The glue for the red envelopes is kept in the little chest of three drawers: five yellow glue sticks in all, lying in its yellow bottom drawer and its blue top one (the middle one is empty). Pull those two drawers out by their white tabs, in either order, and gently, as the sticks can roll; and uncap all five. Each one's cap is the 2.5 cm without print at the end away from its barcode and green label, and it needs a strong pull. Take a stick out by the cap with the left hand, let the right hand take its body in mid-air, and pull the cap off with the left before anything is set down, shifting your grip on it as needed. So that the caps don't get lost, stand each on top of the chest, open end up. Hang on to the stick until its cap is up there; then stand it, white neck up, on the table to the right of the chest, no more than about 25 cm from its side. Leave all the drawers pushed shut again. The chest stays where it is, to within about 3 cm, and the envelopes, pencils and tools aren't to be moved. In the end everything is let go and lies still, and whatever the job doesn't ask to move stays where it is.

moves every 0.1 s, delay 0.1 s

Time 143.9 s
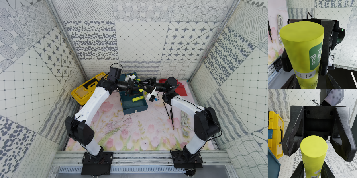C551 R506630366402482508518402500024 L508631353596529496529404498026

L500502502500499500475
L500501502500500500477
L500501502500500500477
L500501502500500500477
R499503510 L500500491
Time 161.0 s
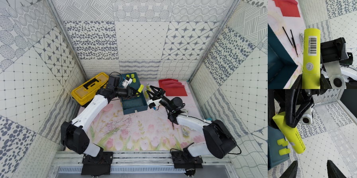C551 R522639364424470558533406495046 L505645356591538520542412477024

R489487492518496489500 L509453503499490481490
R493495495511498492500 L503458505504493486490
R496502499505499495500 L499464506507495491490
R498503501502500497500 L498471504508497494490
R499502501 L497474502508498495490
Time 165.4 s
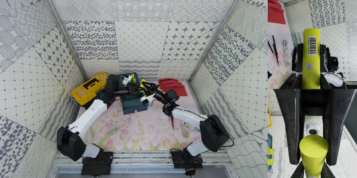C551 R511632368420469552525405481023 L508634356594523527528406480026

L500500500500500500520
hold
R501498499
R501498499
L490498497
R501498499 L482496495
L477496493499501500500
R498498498499493499490 L478493491494506501500
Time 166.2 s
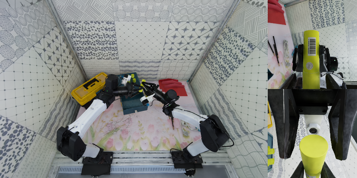C551 R511632368420470552524405482023 L505634357593522528529406480046

R496497497498486497490 L483490489490511501500
R492497496497480495490 L489488491486516502500
R491499497496477494490 L494491493483518502500
R490508497495480494490 L497501492484515502500
R488515496493479493490 L496505489482515503500
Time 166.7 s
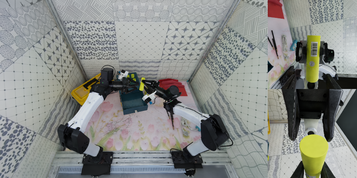C551 R510627368412471537525404484023 L501628359596526513527405486046

R488516496492477492490 L495502488481515503500
R491512498493481494490 L495498490485512502500
R492511498493480493490 L494502487488508501500
R492512496492477492490 L495506484490505500500
R493512498492482493490 L496502487493503500500
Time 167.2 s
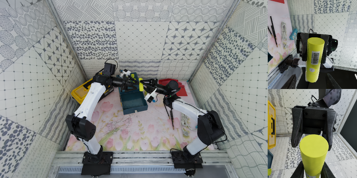C551 R507627366404478517521403492024 L500628358596530499529405495046

R496513499493488495490 L496500492495502499500
R497515498493493496490 L497499493496502499500
R498514501494495497490 L497498495497501499500
R498513503494497497490 L498498497
R498512504494497498490 L499498498
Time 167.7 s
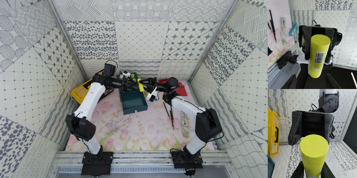C551 R506628365402481508519402496024 L500629356596529496529404498046

R499510504495498498490 L500498499
R500506504497499499490 L500498500
R501501502
hold
hold
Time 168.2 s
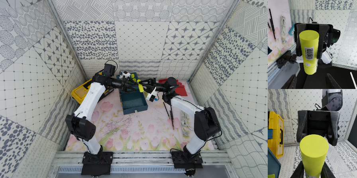C551 R506630366402483507517402501024 L500629356596529495529404498046

hold
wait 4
L511503496
L523507491501498500500
L527509491
L528507495
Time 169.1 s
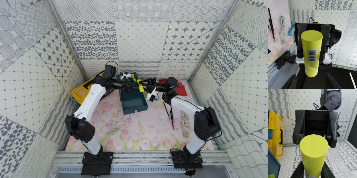C551 R506630366402483507517402501024 L504631353596528494528404500046

L517502504503497501500
L508504507502496501500
L503506506500496502500
L502507504500497502500
L502507502
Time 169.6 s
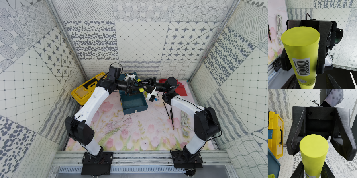C551 R506630366402483507517402501024 L508629353596527496527404498046

L502507502
L501506501500499502460
L500503500500499501460
L500501500500500500475
L500501499500500500477
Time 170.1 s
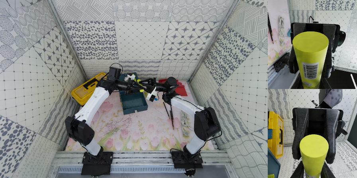C551 R506630366402483507517402501024 L508631354596529498529404499024

L500501499500500500477
L500501499500500500477
R500503511 L500500489
R499506521 L500499478
R500507532 L501497468
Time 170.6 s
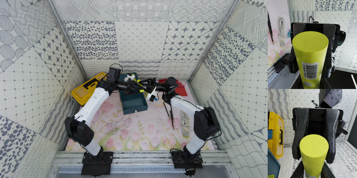C551 R505631366401483503517401499024 L507632354595530502530405498024

R503507541498504501490 L502493457498503499490
R507507548496508501490 L505489447496507498490
R510510554493512501490 L507488440494512497490
R513512560490516501490 L509487435491516496490
R516514561487519502490 L510488435489519495490
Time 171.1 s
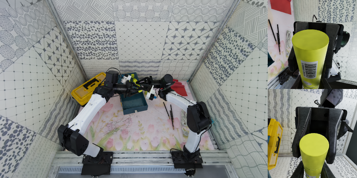C551 R501630370402483492518402492024 L508633349594533512534406496024

R517517551488516500490 L502487450492514495490
R503509524492507500490 L497493477495506497490
R494501511496502501490 L500503486495504499490
R494501510497500501490 L502504488495503500490
R495504511496500500490 L501501488496503499490
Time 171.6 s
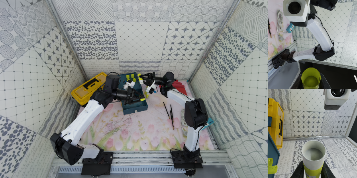C551 R507635385402482507518402497024 L508630336595530501530405497024

R496505510497500500490 L501498487498503499490
R497504508 L501497488
R497503505 L501498492
R497503503 L501500495
R497502501 L501502498
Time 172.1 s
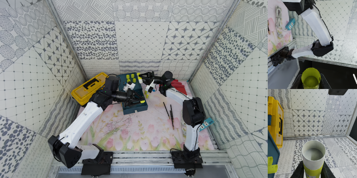C551 R506636388402482507518402498024 L508628333596529499529404497024

R497502501 L501502498
R497501501 L501501498
R497501501 L501501498
R498502501 L501501498
R498502501 L501501498
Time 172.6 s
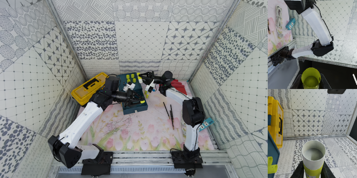C551 R506636388402482507518402498024 L508629333596529499529404497024

R499502501 L501501498
R499502501
hold
hold
hold
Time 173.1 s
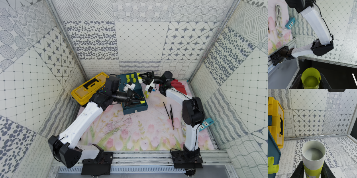C551 R506636388402482508518402500024 L508629332596529498529404498024

hold
hold
hold
R505501501494503502490 L496506514507499502490
R509503501488507504490 L492512526515499504490
R514505501484509505490 L488516538522499505490
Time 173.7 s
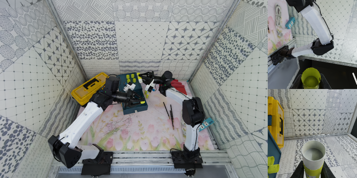C551 R506638389402482511518402505024 L508630333595530498530405494024

R516501498484510506490 L484515546527499506490
R514486495491508506490 L487508534523500504490
R516479495494508507490 L487505533524500504490
R518481496493509508490 L486505535525501505490
R517487496493508507490 L486504535523500504490
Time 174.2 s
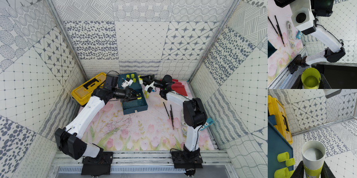C551 R510643390405482525524406523024 L503636346593535507536411473024

R517492497492508507490 L484507539522500505490
R517492498492509507490 L483509539523500506490
R517491497493508506490 L484506539522500505490
R518490497493508506490 L482507541522500506490
R518490498494509507490 L481508543522500506490
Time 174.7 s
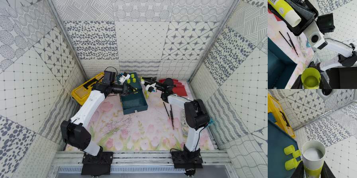C551 R514647392409483537531412536024 L498641360591538515540421454024

R518492497494508507490 L480507543522500506490
R517494498493508507490 L479509544522500507490
R518495499493508507490 L479509544522500507490
R518494499493509507490 L479508544522500507490
R518494499494509507490 L477509545522500508490
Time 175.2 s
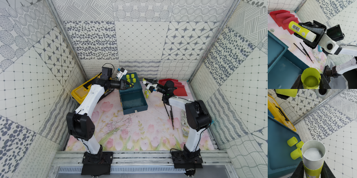C551 R518653394414486550540420546024 L491645375589539523544436437024

R518495499494509507490 L477510547522500508490
R518497499494508507490 L476510548522500508490
R519498500494508507490 L475512547522500509490
R519498500494508507490 L475513547522500509490
R518498501494508507490 L474513547522500509490
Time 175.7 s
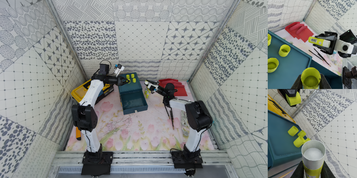C551 R523659397421490561549430552024 L484649392587538531547455424024

R518500501494509507490 L474514547521500510490
R517502502493509507490 L474515548522500510490
R517504502493508507490 L475515545521500510490
R518508503492509507490 L474519543521501510490
R519513505491509507490 L474521543523502511490
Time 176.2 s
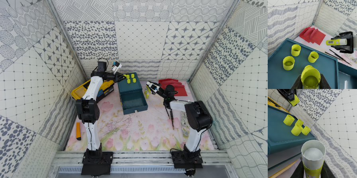C551 R527665399429495570559441555024 L476654407584538538548478415024

R516513504492508506490 L477518537520502510490
R517520506490509507490 L481521528517502509490
R518530508487510508490 L485523521514501508490
R520539511485511508490 L489523515510500506490
R521542512484512509490 L490525513507499505490
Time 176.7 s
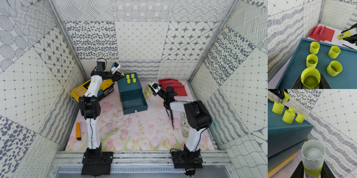C551 R533674403439502579570455555024 L472660415583537541546497411024

R520540512485512510490 L490525511504498504490
R519540510485512510490 L490522510504498503490
R514526506490508508490 L490516510503498503490
R513526506491508508490 L490512509503498502490
R514527507490509508490 L491509509503498502490
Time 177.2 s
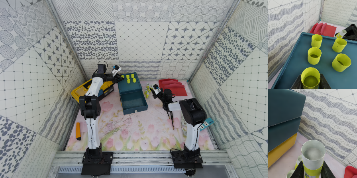C551 R538689408450514585581473552024 L472666416583537541545499411024

R511522505492507507490 L491509509502497502490
R510524506491508508490 L491509508502497502519
R510525508491509509490 L491509507501497502519
R508531509489510511490 L491508507501497502517
R506535508487511512490 L490508506500497502500
